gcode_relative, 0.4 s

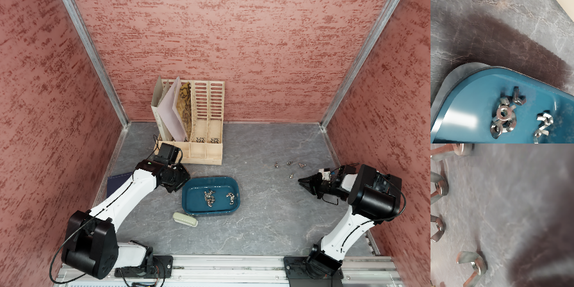R 347 -354 18, 53 59 -61, -46 -40 -79, 14. L 286 169 135, 33 -35 -88, 48 -74 48, 31. Camera -135 51 896, 63 0 -78, 1 -100 0

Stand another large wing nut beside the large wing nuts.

T1 G91 G1 X4.9 Y-6.4 Z15.9 A-1.2 B-1.8 C-0.4 S14.8
T2 G91 G1 X-20.0 Y-80.9 Z12.7 A23.6 B6.6 C-25.7 S31.2
